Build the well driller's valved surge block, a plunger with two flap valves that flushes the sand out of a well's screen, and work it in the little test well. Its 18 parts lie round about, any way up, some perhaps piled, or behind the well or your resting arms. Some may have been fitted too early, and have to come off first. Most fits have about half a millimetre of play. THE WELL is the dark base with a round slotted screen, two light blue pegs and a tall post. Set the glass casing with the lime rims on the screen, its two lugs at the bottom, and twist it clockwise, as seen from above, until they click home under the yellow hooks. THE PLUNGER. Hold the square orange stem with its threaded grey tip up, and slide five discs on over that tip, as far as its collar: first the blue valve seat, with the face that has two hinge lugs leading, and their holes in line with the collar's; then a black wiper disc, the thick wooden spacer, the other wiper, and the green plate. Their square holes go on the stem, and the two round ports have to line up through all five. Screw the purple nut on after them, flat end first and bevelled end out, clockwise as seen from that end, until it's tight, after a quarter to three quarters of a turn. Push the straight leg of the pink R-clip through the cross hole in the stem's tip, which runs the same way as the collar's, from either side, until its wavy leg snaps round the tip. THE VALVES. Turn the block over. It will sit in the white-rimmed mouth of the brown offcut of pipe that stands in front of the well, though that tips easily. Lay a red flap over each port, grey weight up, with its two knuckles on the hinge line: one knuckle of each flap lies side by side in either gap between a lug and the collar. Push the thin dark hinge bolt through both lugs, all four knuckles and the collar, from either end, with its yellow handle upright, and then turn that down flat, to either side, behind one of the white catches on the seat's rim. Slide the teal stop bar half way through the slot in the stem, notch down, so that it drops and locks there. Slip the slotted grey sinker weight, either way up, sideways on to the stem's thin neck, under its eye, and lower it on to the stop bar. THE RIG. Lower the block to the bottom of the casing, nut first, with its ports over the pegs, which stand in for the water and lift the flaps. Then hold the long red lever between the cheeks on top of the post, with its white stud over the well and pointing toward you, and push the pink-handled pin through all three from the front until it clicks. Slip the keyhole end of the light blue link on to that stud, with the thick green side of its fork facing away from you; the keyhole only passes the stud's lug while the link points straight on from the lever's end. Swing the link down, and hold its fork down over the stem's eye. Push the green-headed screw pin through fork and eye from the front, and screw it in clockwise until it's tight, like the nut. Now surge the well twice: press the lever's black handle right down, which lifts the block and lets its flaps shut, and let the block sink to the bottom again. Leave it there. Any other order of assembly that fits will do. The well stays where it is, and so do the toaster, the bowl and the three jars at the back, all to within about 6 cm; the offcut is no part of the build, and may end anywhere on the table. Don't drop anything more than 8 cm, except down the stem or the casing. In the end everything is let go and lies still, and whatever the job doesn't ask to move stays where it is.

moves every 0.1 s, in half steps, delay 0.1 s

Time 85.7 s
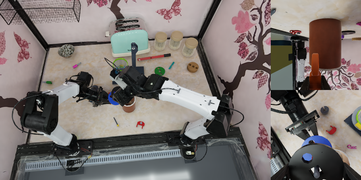C563 R476673332440577521555521581081 L467702334589544487514501599014

R488518505
R490514503
R492514502
R492514502
R492516502
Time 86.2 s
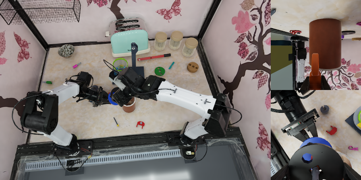C563 R475677332440577521555521581081 L467702334589544487514501599014

R492518502
R496514500
R498508500
hold
hold
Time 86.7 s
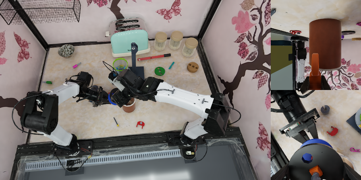C563 R474679333439577521555521581081 L467702334589544487514501599014

hold
R500502500500500498516
R500502500500500498516
R500502498500500500514
hold
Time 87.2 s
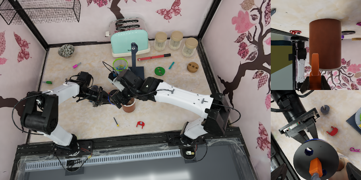C563 R474679333440577521555521581095 L467702334589544487514501599014

hold
hold
R514488495498500498500
R525476489
R533464486
R539448484
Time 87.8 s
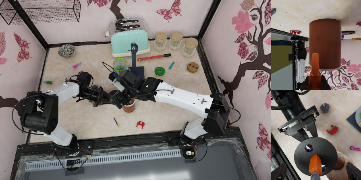C563 R475680332441578521556521580095 L467702334589544487514501599014

R539434488
R537428490504500504500
R526444494
R520464495
R514476499
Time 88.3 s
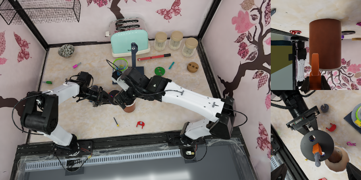C563 R479672329440577521555521581095 L467702334589544487514501599014

R512480501
R508478500
R508476502
R506478502
R506482502
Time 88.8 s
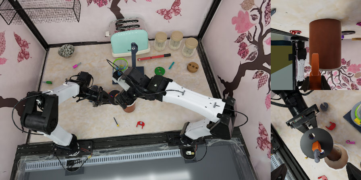C563 R480671329441578521556521580095 L467702334589544487514501599014

R504490500
hold
hold
hold
hold
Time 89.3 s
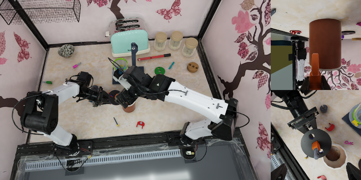C563 R481670329440577522555520581095 L467702334589544487514501599014

R526510505496500498500
R553520511496502496500
R579528515494504494500
R568534502492502492500
R566540496490500491500
R568546496489498489500
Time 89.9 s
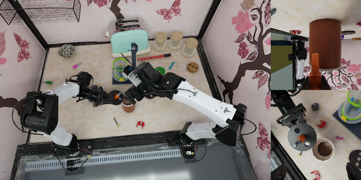C563 R492670334442577524559520578095 L467702334589544487514501599014

R582554497487498487500
R564542498489498489500
R560542499490498491500
R564544504490498491500
R578548510490500491500
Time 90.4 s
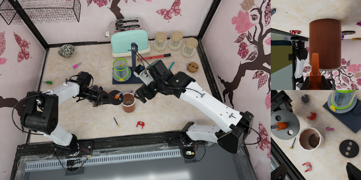C563 R505674337446581524563520575095 L467702334589544487514501599014

R560540505492498492500
R552538507492496492500
R553540513492496492500
R567546524492500492500
R555546517490498491500
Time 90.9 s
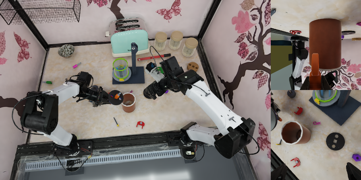C563 R519678344451583527568517571095 L467702334589544487514501599014

R545548515490496491500
R541550516488496491500
R547552523486498491500
R553552527486500491500
R552552531486498491500
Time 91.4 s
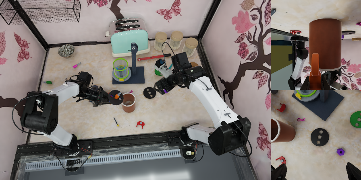C563 R532684352457586528573514567095 L467702334589544487514501599014

R554546537488498493500
R556542543490500493500
R538530532494498498500
R538528534494498498500
R542528538494498496500
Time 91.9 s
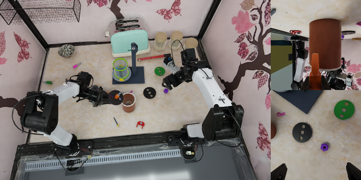C563 R544690360463589526576512564095 L467702334589544487514501599014

R551534551494500496500
R540532538494500496500
R542534536494500496500
R548534541494502494500
R559538551494504492500
